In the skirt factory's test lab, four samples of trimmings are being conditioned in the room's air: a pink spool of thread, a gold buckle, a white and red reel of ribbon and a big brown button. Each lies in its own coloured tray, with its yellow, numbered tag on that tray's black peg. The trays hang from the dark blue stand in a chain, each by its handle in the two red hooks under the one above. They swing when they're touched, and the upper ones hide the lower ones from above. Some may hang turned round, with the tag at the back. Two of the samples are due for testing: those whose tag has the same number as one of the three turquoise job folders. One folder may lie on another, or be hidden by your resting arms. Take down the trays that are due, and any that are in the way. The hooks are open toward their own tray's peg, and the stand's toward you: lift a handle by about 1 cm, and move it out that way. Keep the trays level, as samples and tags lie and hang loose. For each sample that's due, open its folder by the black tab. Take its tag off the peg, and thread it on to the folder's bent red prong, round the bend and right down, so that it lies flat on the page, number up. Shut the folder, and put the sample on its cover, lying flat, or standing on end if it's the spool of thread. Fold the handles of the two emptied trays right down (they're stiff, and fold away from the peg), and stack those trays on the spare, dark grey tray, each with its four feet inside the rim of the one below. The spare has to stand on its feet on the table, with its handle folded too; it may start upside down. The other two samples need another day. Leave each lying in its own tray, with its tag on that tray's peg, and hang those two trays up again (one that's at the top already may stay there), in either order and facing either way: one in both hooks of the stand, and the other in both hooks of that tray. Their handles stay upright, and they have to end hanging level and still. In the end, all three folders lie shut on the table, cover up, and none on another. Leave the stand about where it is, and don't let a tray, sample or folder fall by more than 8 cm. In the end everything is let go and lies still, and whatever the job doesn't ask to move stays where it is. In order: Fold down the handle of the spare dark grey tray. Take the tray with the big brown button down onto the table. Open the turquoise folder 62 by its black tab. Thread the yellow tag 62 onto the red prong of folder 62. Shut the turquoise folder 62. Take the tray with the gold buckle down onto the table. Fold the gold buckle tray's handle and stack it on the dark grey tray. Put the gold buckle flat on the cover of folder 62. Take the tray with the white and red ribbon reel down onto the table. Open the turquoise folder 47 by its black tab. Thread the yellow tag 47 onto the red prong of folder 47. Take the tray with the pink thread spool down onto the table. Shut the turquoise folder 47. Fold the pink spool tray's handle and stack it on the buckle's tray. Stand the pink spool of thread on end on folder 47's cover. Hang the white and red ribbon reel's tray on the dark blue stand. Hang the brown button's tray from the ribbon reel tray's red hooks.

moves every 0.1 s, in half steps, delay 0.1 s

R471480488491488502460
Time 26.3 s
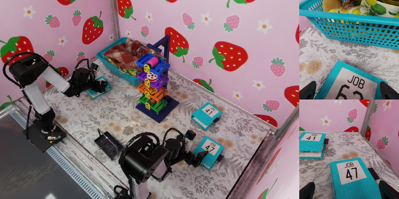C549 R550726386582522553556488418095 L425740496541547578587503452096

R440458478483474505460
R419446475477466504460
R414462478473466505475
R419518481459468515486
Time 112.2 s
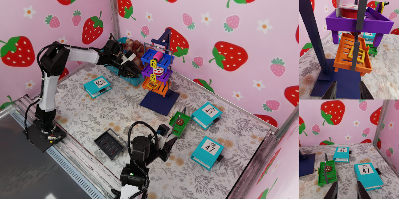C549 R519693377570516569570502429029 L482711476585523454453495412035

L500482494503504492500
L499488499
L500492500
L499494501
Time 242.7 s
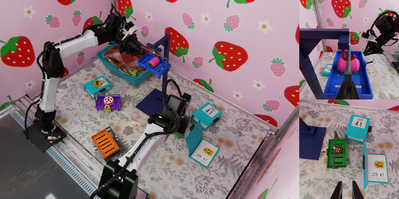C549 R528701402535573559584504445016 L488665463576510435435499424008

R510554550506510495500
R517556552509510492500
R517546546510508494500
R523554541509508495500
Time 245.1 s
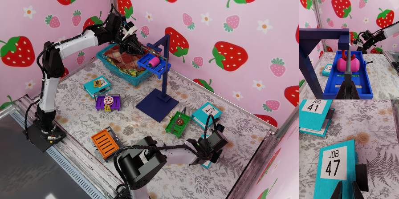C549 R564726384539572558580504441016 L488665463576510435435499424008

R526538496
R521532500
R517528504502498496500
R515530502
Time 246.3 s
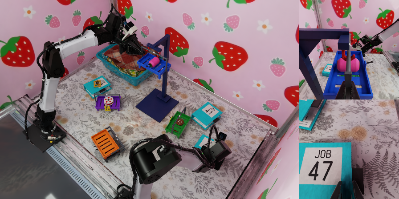C549 R569738382540571559581503442016 L488665463576510435435499424008

R505512503
R504512504
R503512503
R501506501
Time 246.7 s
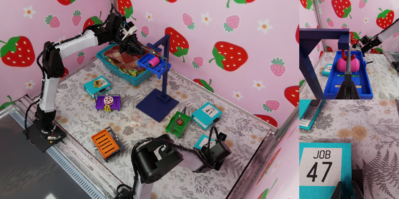C549 R569739382540570559581503442016 L488665463576510435435499424008

hold
hold
hold
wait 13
R499486499 L501500501500500500490
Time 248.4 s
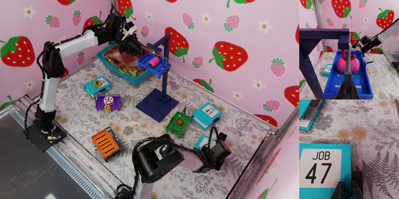C549 R569739382540570559581503442016 L488665463576510435435499424008

R499474499
R499472499
R499462499 L499496499
R501454501 L497492497
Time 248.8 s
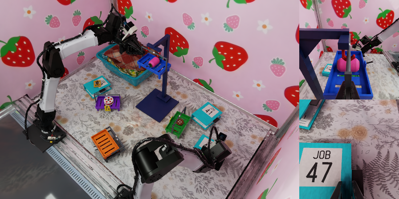C549 R569739382539571558581504442016 L488665463576510435435499424008

R504448502 L497488497
R510442505503500495500 L496486496
R514440507505500490500 L496486496
R518442508505500488500 L492482491
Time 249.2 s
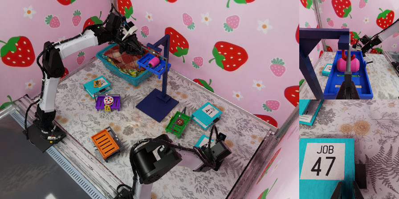C549 R567738381536574557581506442016 L488665463576510435435498424008

R519446510507500486500 L489480488
R521446508507500486500 L487478485
R522446510507500486500 L487480485
R522446510507500486500 L488480487
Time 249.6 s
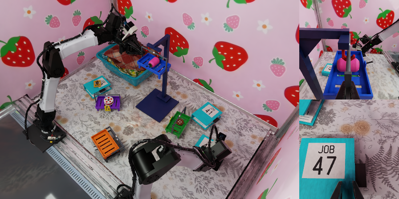C549 R567738381536574557581506442016 L488665463576510435435498424008

R519452510505500488500 L488480487
R511470506503500492500 L488480487
R504492502 L488480487
L488480487
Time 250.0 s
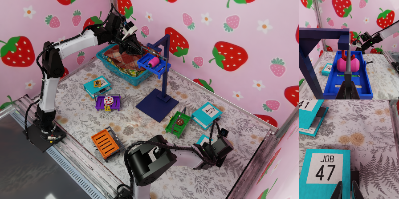C549 R569731382540570559581502442016 L488665462576511436436497423008

R500504500 L489480488
R500504500 L492484488
R500504500 L495488491
R501504499 L498494494
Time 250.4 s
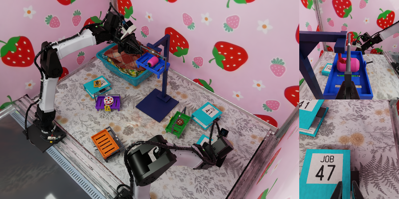C549 R569731382540570559581502442016 L487663461576511436436498423008

R500504500 L499496499
R500504500
R499504499
R500504497
R499504499
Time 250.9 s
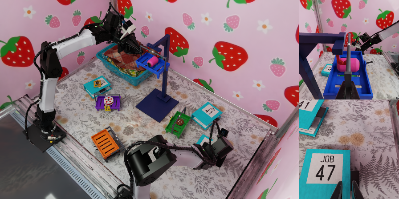C549 R569731382540570559581502442016 L486662461576510436436498423008

R500504500
R500504500
R500504497
R500504500
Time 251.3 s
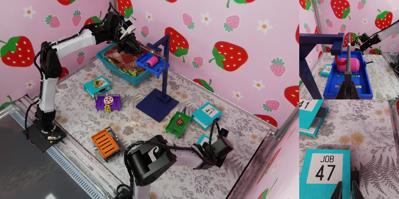C549 R569731382540570559581502442016 L486662461576510435435498424008

hold
hold
R499504499
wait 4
L503504500
L503504500
L492508491
